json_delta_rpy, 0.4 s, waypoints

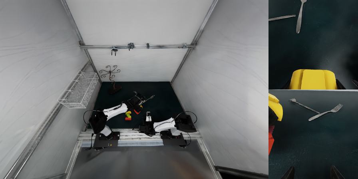R 169 -82 68, 91 0 -42, 0 -100 0, 55. L 254 -2 123, 35 -47 -81, -79 -62 2, 63. Camera -133 65 886, 64 -1 -77, -2 -100 0

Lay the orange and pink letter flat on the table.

{"right": {"position": {"x": -0.1, "y": 0.1, "z": -0.2}, "rotation": {"roll": 0.1, "pitch": 0.1, "yaw": 0.0}, "grip": 0.58}, "left": {"position": {"x": -6.3, "y": 15.9, "z": -21.0}, "rotation": {"roll": 14.3, "pitch": 10.2, "yaw": 18.9}, "grip": 0.25}}
